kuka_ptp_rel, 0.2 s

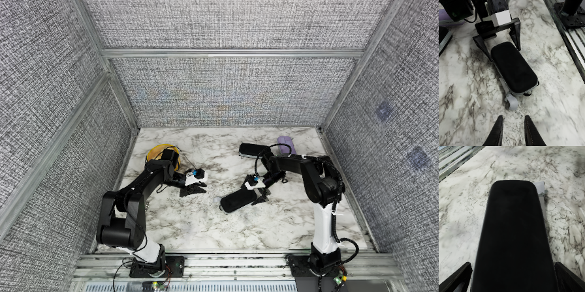R joints 18 124 76 -53 -54 -104, 285 -69 33, -35 74 -58, 90 43 1, 91. L joints -7 91 58 -49 56 82, 265 133 137, -2 -83 -56, -100 4 -4, 22. Camera -123 68 887, 64 0 -77, 0 -100 0

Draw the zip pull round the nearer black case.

R: PTP_REL {A1 -1.85, A2 -0.58, A3 2.06, A4 -5.26, A5 1.26, A6 -2.82}
R: GRIP(92.4)
L: PTP_REL {A1 0.10, A2 -0.38, A3 -0.53, A4 0.30, A5 0.18, A6 -0.33}
L: GRIP(22.7)
